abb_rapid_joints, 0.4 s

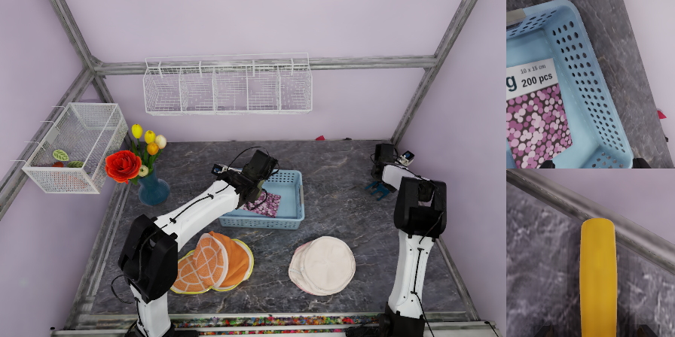R joints -11 137 99 -19 30 37, 538 -500 14, 36 -61 -71, -85 -52 2, 51. L joints -40 106 90 -35 -29 -96, 426 56 186, 71 1 -70, 65 -40 65, 50. Camera -101 49 892, 63 0 -78, -2 -100 -1
T_ROB_R: MoveAbsJ [-11.2,137.3,99.4,-18.7,30.4,37.3], vmax, fine, tool0;
T_ROB_R: g_MoveTo 51.3;
T_ROB_L: MoveAbsJ [-39.6,106.5,89.7,-34.9,-28.9,-96.4], vmax, fine, tool0;
T_ROB_L: g_MoveTo 49.8;

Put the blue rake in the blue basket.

T_ROB_R: MoveAbsJ [-11.1,137.4,99.7,-19.0,30.4,37.3], vmax, fine, tool0;
T_ROB_R: g_MoveTo 11.8;
T_ROB_L: MoveAbsJ [-39.6,106.4,89.7,-34.9,-28.9,-96.2], vmax, fine, tool0;
T_ROB_L: g_MoveTo 50.9;
